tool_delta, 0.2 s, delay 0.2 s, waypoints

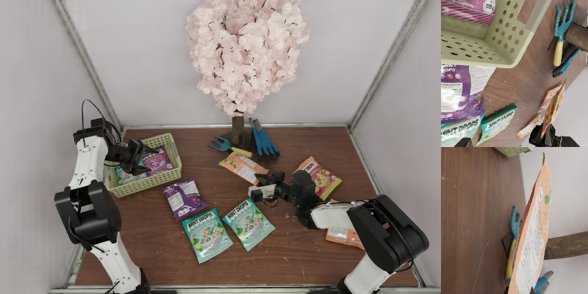R 119 759 492, -69 27 67, 10 -88 46, 8. L -261 690 522, 62 72 31, 42 -64 64, 64. Camera 882, -2 76 64, 100 2 0

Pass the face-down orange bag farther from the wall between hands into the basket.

R529514553501553500492 L465547538480468512502
